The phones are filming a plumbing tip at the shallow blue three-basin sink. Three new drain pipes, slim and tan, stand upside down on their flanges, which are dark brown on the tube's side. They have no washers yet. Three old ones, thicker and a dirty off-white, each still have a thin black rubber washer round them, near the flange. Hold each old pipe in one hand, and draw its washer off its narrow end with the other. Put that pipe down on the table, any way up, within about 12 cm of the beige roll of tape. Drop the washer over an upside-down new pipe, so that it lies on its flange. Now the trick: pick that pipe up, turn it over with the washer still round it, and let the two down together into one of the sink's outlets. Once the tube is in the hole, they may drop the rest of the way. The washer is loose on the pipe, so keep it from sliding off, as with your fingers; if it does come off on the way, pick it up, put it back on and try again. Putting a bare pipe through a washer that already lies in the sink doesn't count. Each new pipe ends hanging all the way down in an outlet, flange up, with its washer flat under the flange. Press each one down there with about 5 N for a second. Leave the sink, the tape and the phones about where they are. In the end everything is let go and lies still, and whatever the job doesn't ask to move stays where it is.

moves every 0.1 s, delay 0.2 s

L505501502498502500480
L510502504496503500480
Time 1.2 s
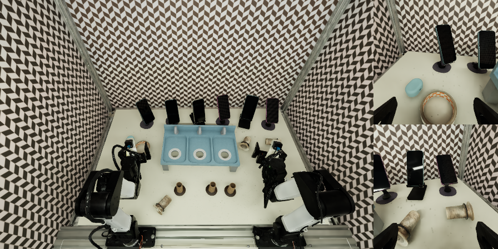C551 R602692375522511597597501477094 L439693377487513598599497514094

L522503507490507500489
L534499511487510500500
L543496508483513500500
L545502500478514501500
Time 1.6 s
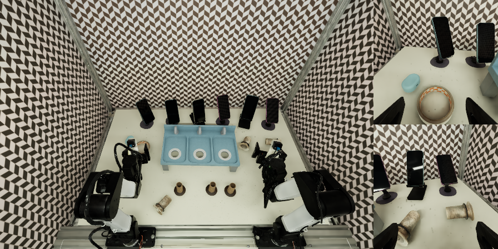C551 R602692375522511597597501477094 L444694379492520598600498509075

L543507487474514502500
L542509479472514503500
L529511480478510502500
L525509474479510503500
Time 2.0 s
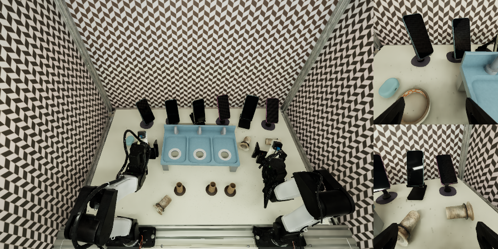C551 R602692375522511597597501477094 L456690380504533594600499496075

L524507467478510503500
L523499470482510503500
L522492467484510502500
L518495461483510503500
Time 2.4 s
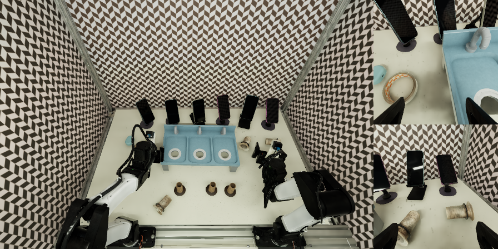C551 R602692375522511597597501477094 L464691373512552585599501486075

L517498459482510504500
L515502456482510504500
L512508453482510505500
L510513452482509505500
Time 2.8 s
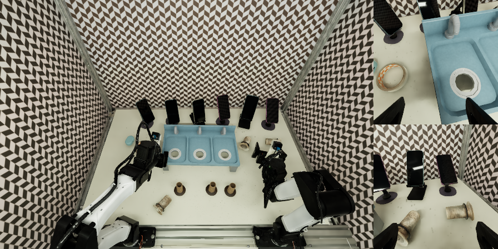C551 R602692375522511597597501477094 L471687362518564575597502475075

L508516452482510505500
L506516453483509505500
L505516454484509505500
L502516452484510506500
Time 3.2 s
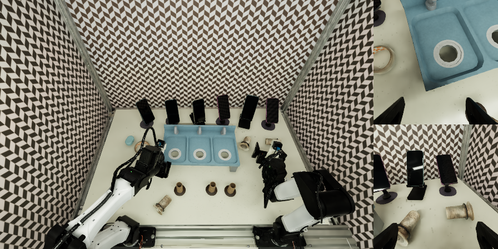C551 R602692375522511597597501477094 L474692350521575563594502466075

L499518450483510507500
L496519450483509507500
L493520448482509508500
L489522446482509509500
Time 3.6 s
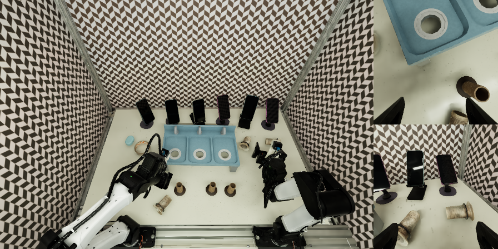C551 R602692375522511597597501477094 L476696336523584549589502455075

L487523446482509510500
L484521448482508510500
L483518454483507510500
L483515460485505509500
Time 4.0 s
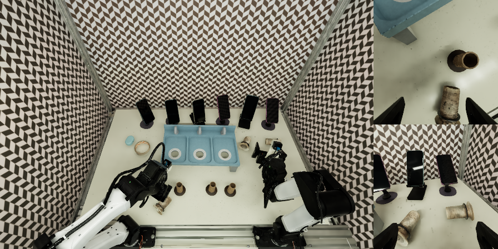C551 R602692375522511597597501477094 L475699324521591536584502446075

L484514464487505508500
L485513469488504507500
L487511475490503506500
L489509478491502506500
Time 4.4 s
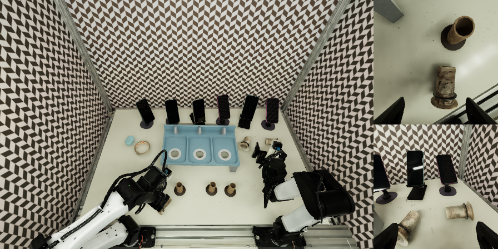C551 R602692375522511597597501477094 L472701316518594528581502442075

L490508479492503505500
L489508479492503505500
L488508480492502505500
L489508479492502506500
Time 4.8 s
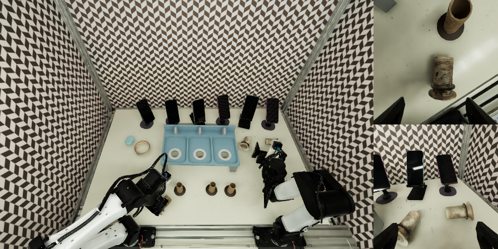C551 R602692375522511597597501477094 L471702313516596524580501440075

L490508481493502505500
L490507484494502505500
L490507487494500504500
L491506489495500504500
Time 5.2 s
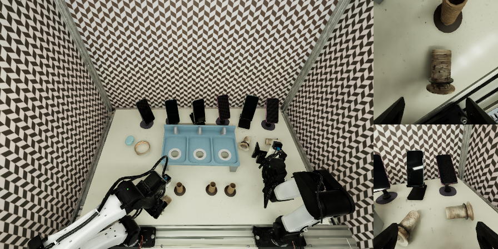C551 R602692375522511597597501477094 L470703310515597521578501438075

L492506489495500503500
L492506489495500503500
L492506489495500503500
L494505491496500503500
